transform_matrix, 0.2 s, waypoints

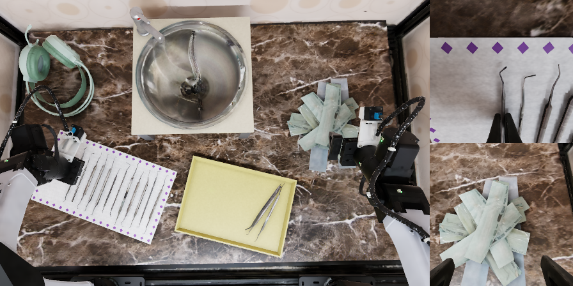R 401 -332 115, 63 0 -78, 1 -100 1, 94. L 333 410 19, 7 -3 -100, -35 -94 0, 3. Camera 282 2 885, 13 1 -99, -1 -100 -2
right matrix: 0.778 0.014 0.628 0.401 0.016 -1.000 0.003 -0.332 0.628 0.008 -0.778 0.115; gripper: 0.094
left matrix: 0.935 -0.348 0.073 0.333 -0.347 -0.938 -0.027 0.410 0.078 0.000 -0.997 0.019; gripper: 0.003

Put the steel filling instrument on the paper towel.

right matrix: 0.775 0.013 0.632 0.401 0.016 -1.000 0.002 -0.331 0.632 0.009 -0.775 0.115
left matrix: 0.928 -0.363 0.081 0.335 -0.362 -0.932 -0.028 0.410 0.086 -0.004 -0.996 0.024; gripper: 0.000
